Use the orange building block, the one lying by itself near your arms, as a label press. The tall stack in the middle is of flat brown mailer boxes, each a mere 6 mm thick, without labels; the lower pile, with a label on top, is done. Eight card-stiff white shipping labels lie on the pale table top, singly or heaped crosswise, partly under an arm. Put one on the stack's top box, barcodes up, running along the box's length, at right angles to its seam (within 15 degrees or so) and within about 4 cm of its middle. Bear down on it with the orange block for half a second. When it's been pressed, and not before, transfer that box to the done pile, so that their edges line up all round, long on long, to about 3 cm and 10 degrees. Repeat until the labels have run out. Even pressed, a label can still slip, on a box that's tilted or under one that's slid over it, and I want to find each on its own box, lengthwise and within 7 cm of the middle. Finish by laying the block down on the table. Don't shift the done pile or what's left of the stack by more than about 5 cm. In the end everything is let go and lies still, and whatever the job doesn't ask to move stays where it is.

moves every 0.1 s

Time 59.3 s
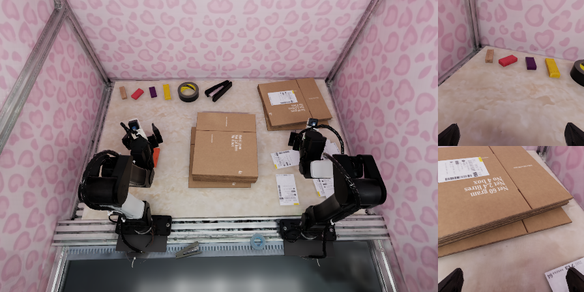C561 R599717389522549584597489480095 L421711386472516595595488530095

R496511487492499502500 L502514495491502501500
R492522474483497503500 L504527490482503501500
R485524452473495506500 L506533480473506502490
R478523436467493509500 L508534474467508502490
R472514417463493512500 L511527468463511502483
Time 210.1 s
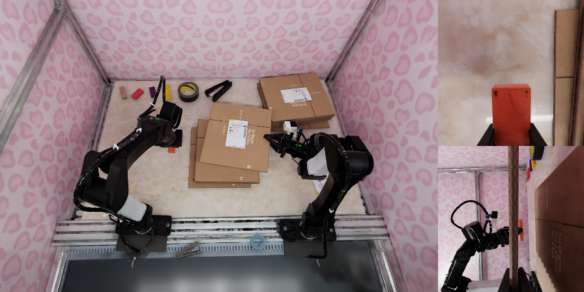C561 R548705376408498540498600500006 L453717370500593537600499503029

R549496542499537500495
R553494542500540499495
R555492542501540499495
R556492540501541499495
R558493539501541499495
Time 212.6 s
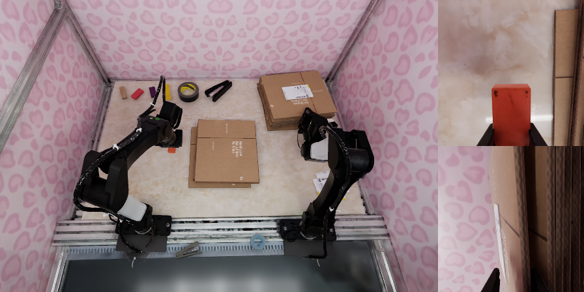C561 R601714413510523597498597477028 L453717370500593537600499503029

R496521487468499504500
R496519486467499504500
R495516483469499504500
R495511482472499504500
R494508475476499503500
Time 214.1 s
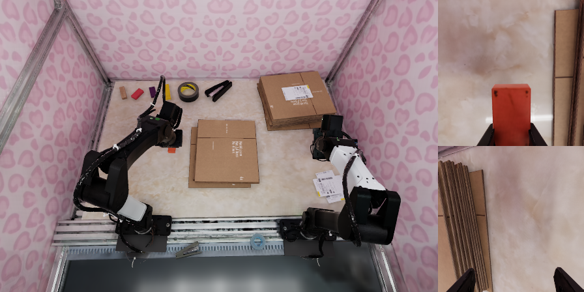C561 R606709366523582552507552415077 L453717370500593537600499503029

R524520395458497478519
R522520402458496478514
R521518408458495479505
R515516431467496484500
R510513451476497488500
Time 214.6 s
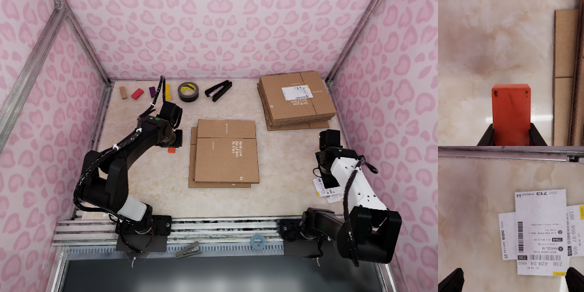C561 R613714338541589519517513402094 L453717370500593537600499503029

R507508469485498492500
R505504479490498494500
R504502484493498496500
R503502485493498496500
R503502485494499497500
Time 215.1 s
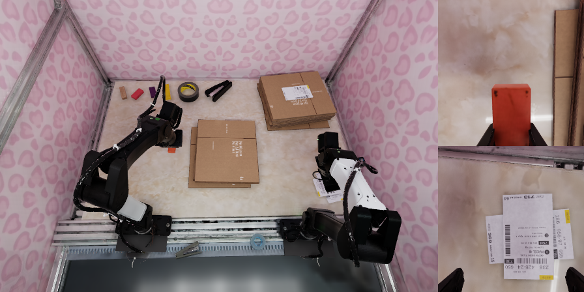C561 R614714336544589515519508402094 L453717370500593537600499503029

R503503485494499497500
R502502488495499497500
R501501492496499498500
R501500496
hold
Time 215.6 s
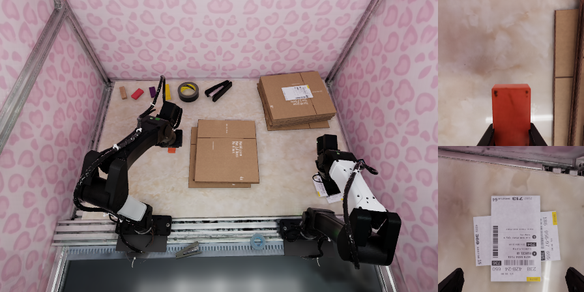C561 R614715332546588511520502402094 L453717370500593537600499503029

hold
hold
hold
R503503506502499500500
R506505512504497500500
R514513515505497499500
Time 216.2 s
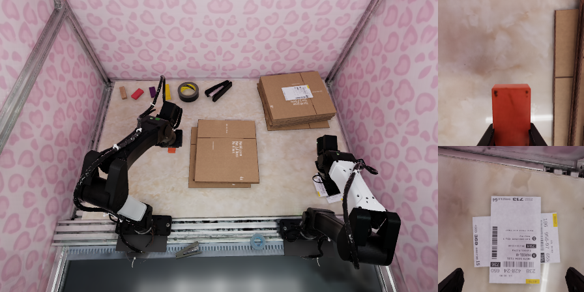C561 R615716333546588512522502402094 L453717370500593537600499503029

R521519517506497499500
R522526515505499500500
R519529514505499500500
R511527512505499501500
R505525510504499502500
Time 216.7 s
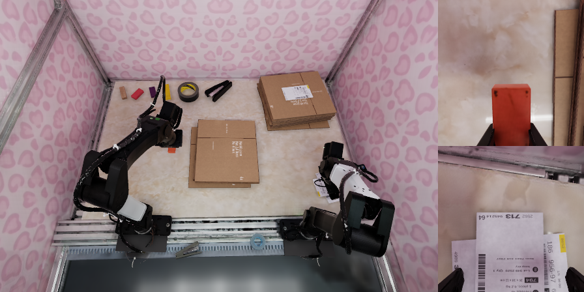C561 R622727332548587510521500402094 L453717370500593537600499503029

R502518510504500502500
R500515509504500502500
R500513508504500502500
R499512506503500502500
R499510505502500502500
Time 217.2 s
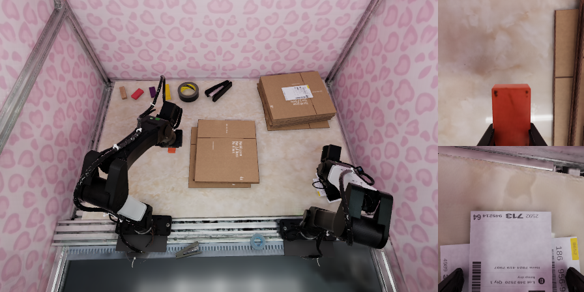C561 R623732333548587511521501402094 L453717370500593537600499503029

R498510503501500503500
R497510501500500503500
R496510499500500504500
R496510498499500504469
R496510498499500504469
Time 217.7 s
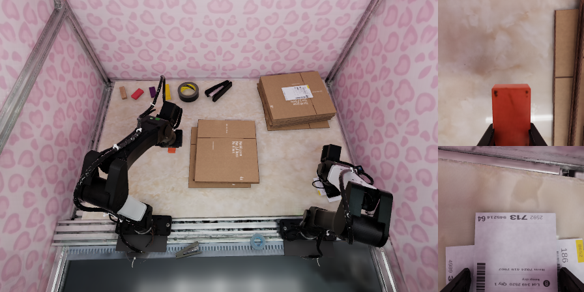C561 R623732334549586513521503402081 L453717370500593537600499503029

R495510494497500505483
R494511492496500505490
R492505487494501506490
R491499483493502506490
R482486485492499506490
R474474488493497506490
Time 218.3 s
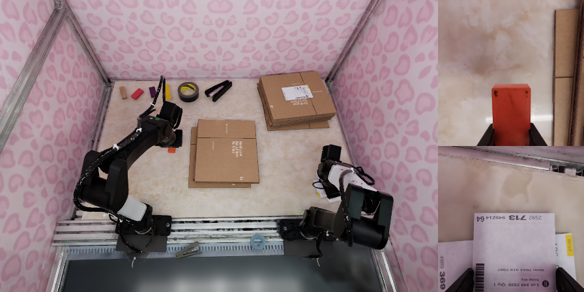C561 R621730331547588508522498402074 L453717370500593537600499503029

R458466505497489504490
R447463520502484502490
R435467529503478501490
R432470531503477501490
R429475534504474501490
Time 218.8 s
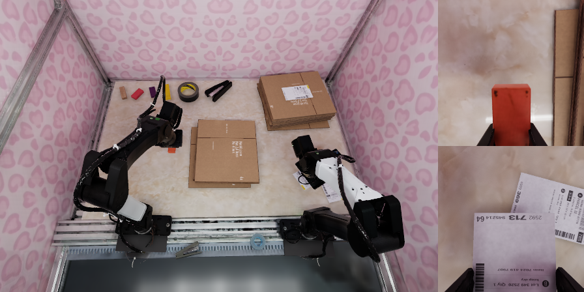C561 R596719342538589524554500416074 L453717370500593537600499503029

R427479536504471501490
R424485536504468501490
R421489538504465501490
R419492538504463502490
R416492538504462502490
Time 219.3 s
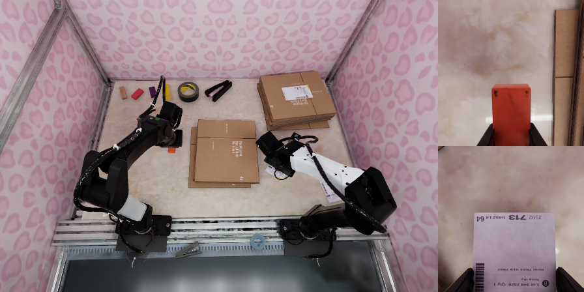C561 R566716354524589539587499450074 L453717370500593537600499503029

R415492537503464503490
R413493536503466503490
R413495535502471504490
R413497533502474504490
R416497531501478504490
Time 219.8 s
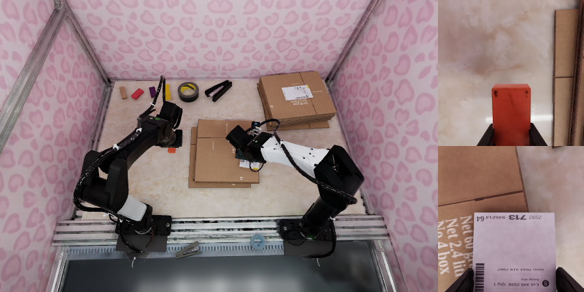C561 R535717367508589544599497487074 L453717370500593537600499503029

R419497529501480504490
R436496524502486505490
R451496518502490505490
R471496510501494504490
R480495507501497504490
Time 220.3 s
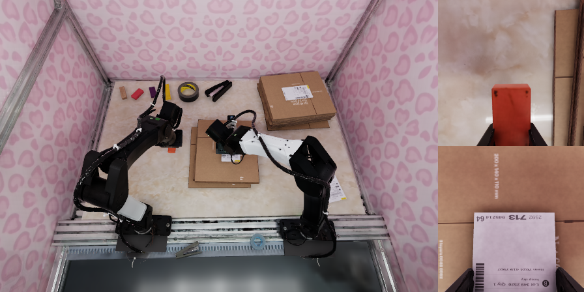C561 R517718374501589545600498502074 L453717370500593537600499503029

R486495504501498504490
R487495503501498503490
R488496503501498503490
R488496503501499504490
R490497503501499503490
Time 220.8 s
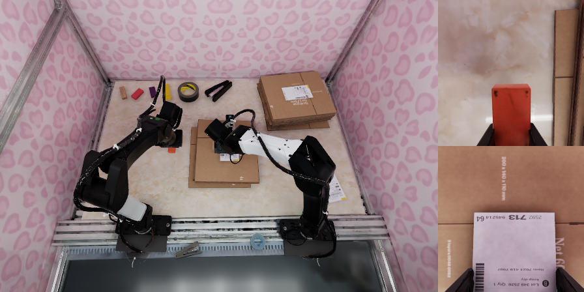C561 R515717374499589546600499503074 L453717370500593537600499503029

R492498502
R495499502
R497499501
hold
hold
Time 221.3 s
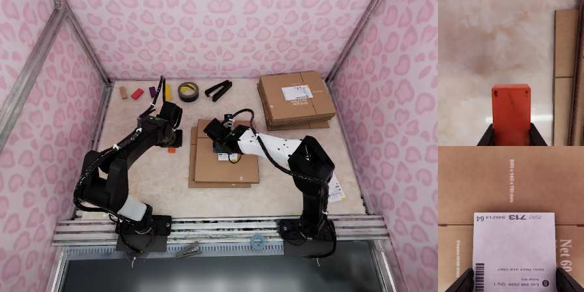C561 R513717374497589546600501504074 L453717370500593537600499503029

hold
R499504502501500501490
R497508504
R499513503
R502518501
R505516498
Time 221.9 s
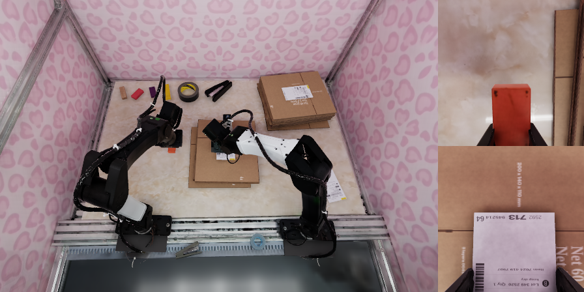C561 R512719376495588548600503504074 L453717370500593537600499503029

R507513496498500498490
R508510496497500497522
R509509496497500497522
R509502495497501497515
R510496494497501496500
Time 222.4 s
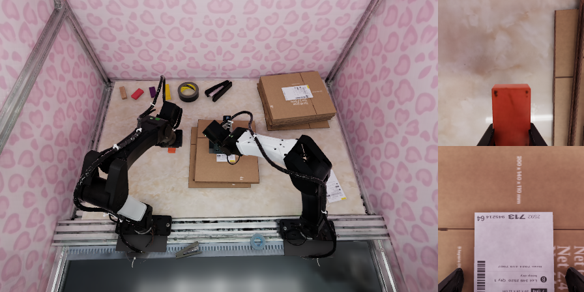C561 R512720375496588547600503504094 L453717370500593537600499503029

R508490491496500498500
R503485489495499501500
R504478483489496511490 L499500501
R505471477484494520490 L499500501500498500490
R518466480478493533472 L508500500500496500490
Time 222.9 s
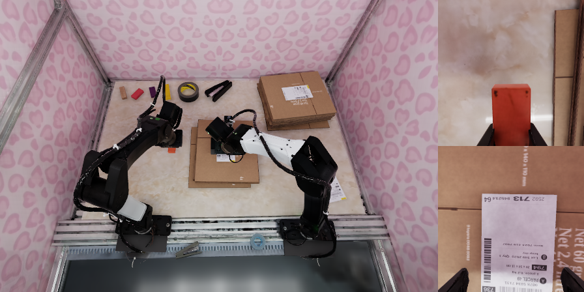C561 R512716371485592536599513507080 L454718370500593537600498504029

R532469484474493541477 L517500500500494500490
R542477490477492546471 L540500499501493500490
R540480492482490550482 L559497500501493500490
R539482489493489553483 L573495502502493500490
R540479489503489556491 L576495502502493501490
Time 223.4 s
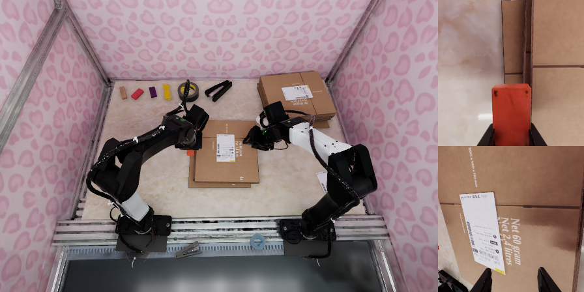C561 R536714372439578514578562492040 L476720368500594535600499504029

R540481489510492554490 L575497502502494501490
R539482494515495551494 L575498502502495501490
R524490498517496543495 L563502503503496501490
R513500501516496536500 L552505504503497501490
R500509500512496528500 L529513501501497502490
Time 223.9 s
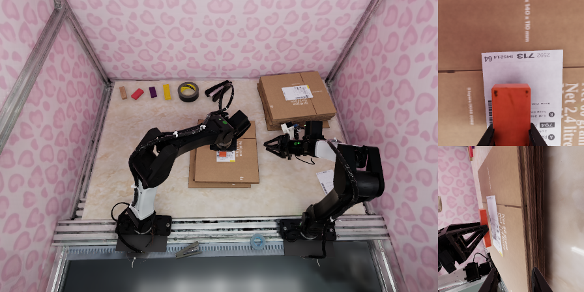C561 R551719371410537523536593494031 L507722368502593536600497502029

R494511498509497523500 L514519500499498504490
R490505498506498516500 L495531493495498508490
R490501500503500510500 L487540487491499511490
R488496500503499506500 L483547483489500513490
R486496497501498504500 L481554481487500514490
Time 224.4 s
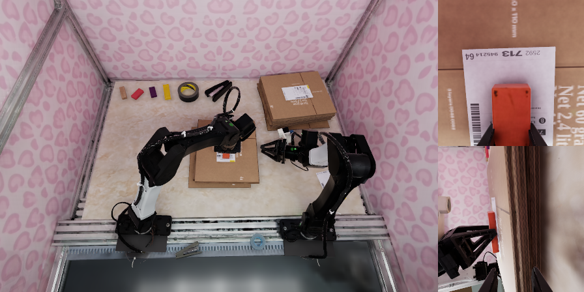C561 R548724372406524524523597496031 L509725368499594535600500503029

R487500493499498503500 L481553482487500513490
R491502492498498502500 L481552482487500513490
R496503492 L481552482488500513490
R498503492 L481552482488500512490
R499502492 L480551483488500513490
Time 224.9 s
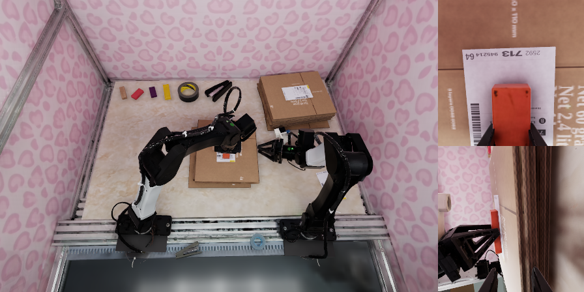C561 R545724372405522522521598496031 L509725368498593535600501503029

R499502492 L479551483488500513490
R499502492 L489518494496499506490
R499502492 L500484506503499499490
R499502493 L501480506503500499490
R499501494 L502477506502501498490
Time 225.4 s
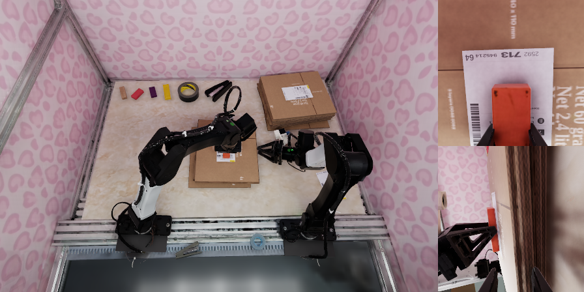C561 R545725370405522522521598495031 L509724368498593536600501503029

R499500497 L487475513503503498490
R499499498 L472475519503505497490
L449479526503505498490
L435483529503505498490
L431489530503505498490
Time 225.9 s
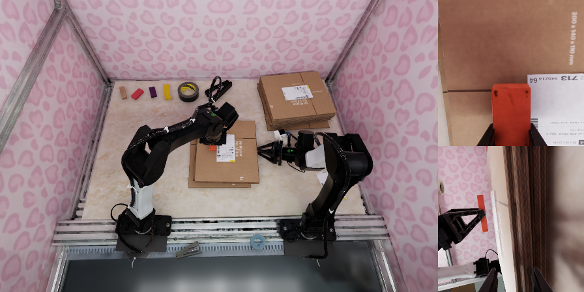C561 R545725370405522522521598495031 L491720375499594535600500503029

L432492529503505498490
L446496525504503498490
L460498522504502497490
L483503514504502497490
L498507508504502497490
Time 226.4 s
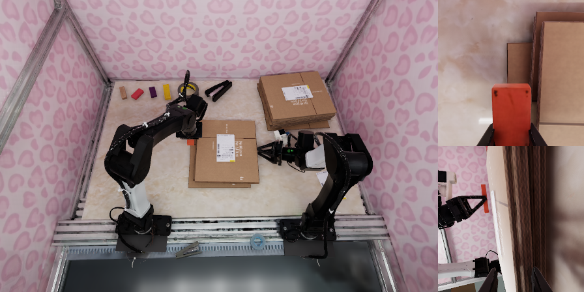C561 R545725370405522522521598495031 L471723382498594534600500506029

L505508503503502498490
L505508501502502499490
L504504502
L503503502
L503502502
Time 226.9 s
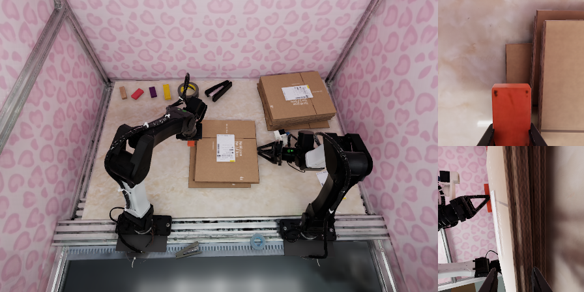C561 R545725370405522522521598495031 L471725382499593536600499506029

L502502501
L502502500
L502502500
L502502500
hold
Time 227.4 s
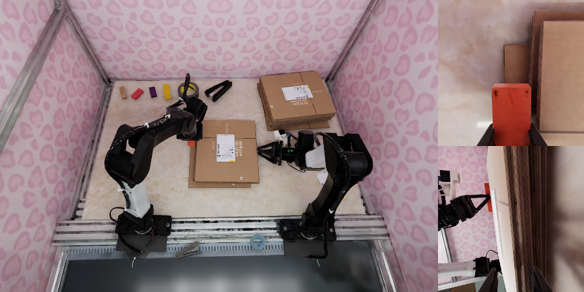C561 R545725370405522521521598495031 L472726382500593537600498505029

hold
hold
hold
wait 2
R500500500500500500491 L503500497500499500490
R500500500500500500491 L506500495500498500490
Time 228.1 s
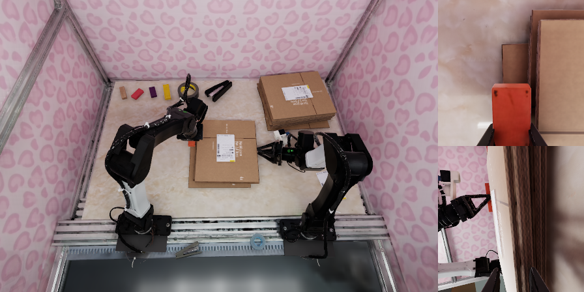C561 R545725370405522521521598495025 L472726382500593536600499504029

R500500500500500500495 L511500491
L513500489500496500490
L516500487500496500490
L518500485499497500490
L518500485
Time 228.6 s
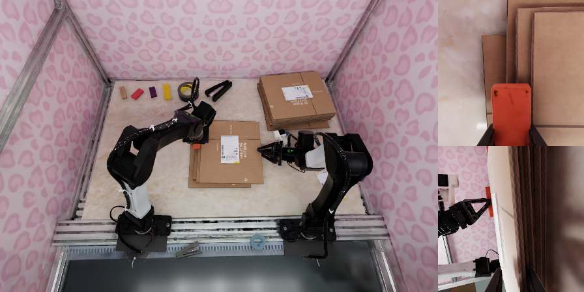C561 R545725370405522521521598495023 L478726379499592538600500504029

L515501486498498499490
L509500490497499499490
L505500493
R500500501500500500478 L499496494497501499490
R500500501500500500478 L495493494497502500490
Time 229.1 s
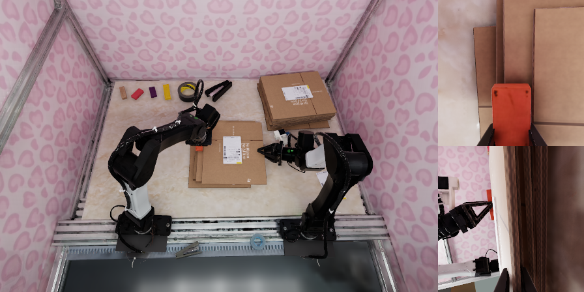C561 R544723370404520521520598498010 L480726377497592538600501504029

R500500500500500500490 L481487491497503499490
R501508500495502499492 L467481489498504498490
R501506500493502499493 L447478484499503498490
R501502501493502500493 L435475484
R501487502496502504493 L444479486502500499490
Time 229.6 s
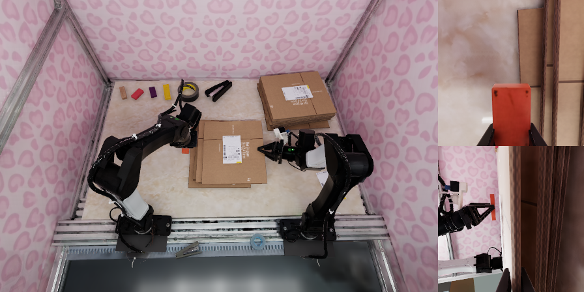C561 R544721370404518520518598500008 L464722371500593536600499502029

R500474503498502507493 L456485488502499499490
R501460503500502511493 L477490493
R502452502502502513495 L489493496501499499490
R503451502505501513495 L496493499
R502450500509500513495 L497493499
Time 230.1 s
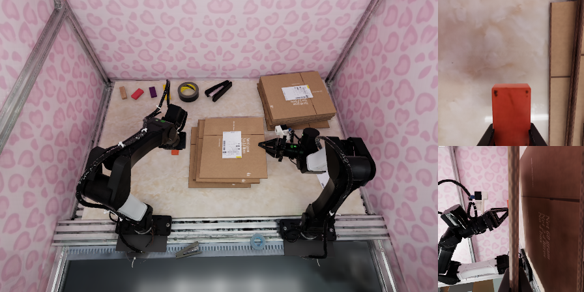C561 R543711370403507523506600493006 L456721369500593536600499503029

R502461498510498510495 L497493500
R502476497508498506495 L497492500
R502487497506498503495 L497492500
R503492497506498502495 L498495500
R503494498506499501495 L499498499
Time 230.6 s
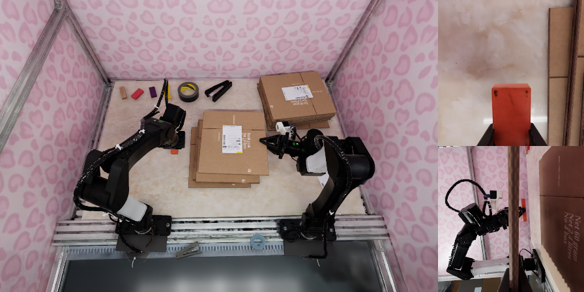C561 R543704370403499523498600495006 L456719369500593538600498504029

R503495498506499500495
R503495498506499500495
R503494498507499500495
R503495499506499500495
R502496499505499500495
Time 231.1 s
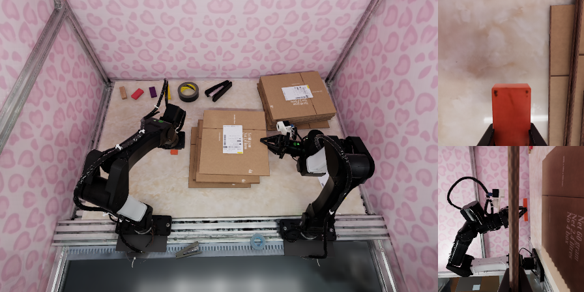C561 R543703370402498522498600499006 L456719369500593537600498504029

hold
hold
hold
hold
hold
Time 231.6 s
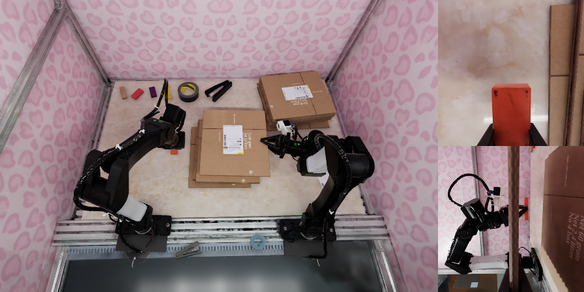C561 R543703370402498521498600501006 L456719369500593537600498504029

R505500507499505500495
R509500514499510500495
R520499525499519500495
R529498533499526500495
R540497541499534500495
R546494546500538500495
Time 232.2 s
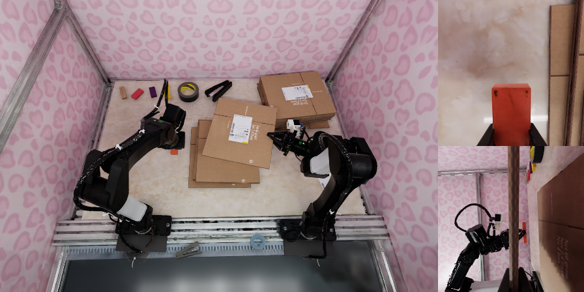C561 R553704379410499545498600499006 L456719369500593537600498504029

R550492547501540499495
R553489547502541499495
R554489545502541499495
R556489544502542499495
R558489542502542499495
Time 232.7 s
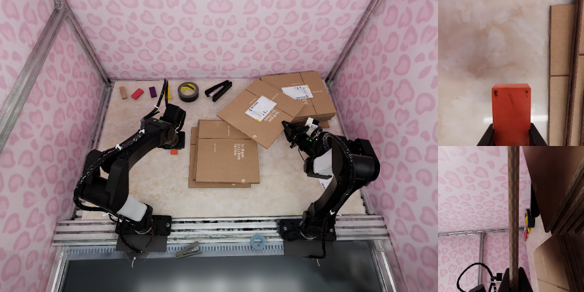C561 R571705394441502581499600497006 L456719369500593537600498504029

R561487542503542499495
R562486541503542498495
R562488539503541498495
R556492535502538499495
R551496532501535499495
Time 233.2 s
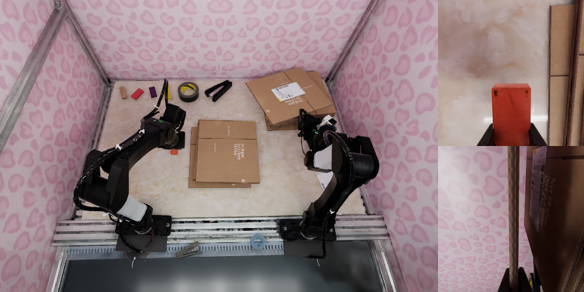C561 R592703407484502599501600499006 L456719369500593537600498504029

R537498526502527499495
R525497522503520499495
R513501515502512499495
R505503511502506500495
R501506507501503500495
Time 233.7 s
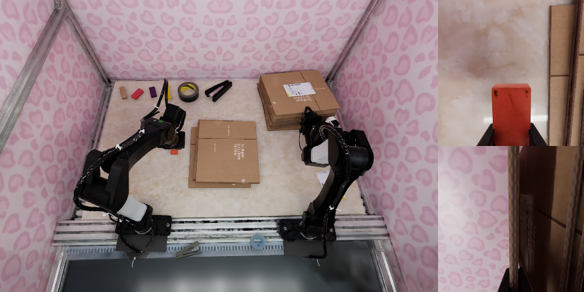C561 R600709413503505600501600495006 L456719369500593537600498504029

R499507507501501500495
R499509506499501500514
R498515505495501500505
R498512501490501501521
R498506499486501501514
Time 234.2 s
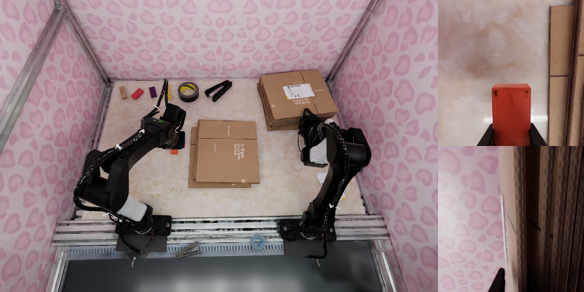C561 R600713413503510599500600490023 L456719369500593537600498504029

R498506498483501501510
R497507498483500501500
R497518494475500501500
R496525490469500502500
R496520489466500502500
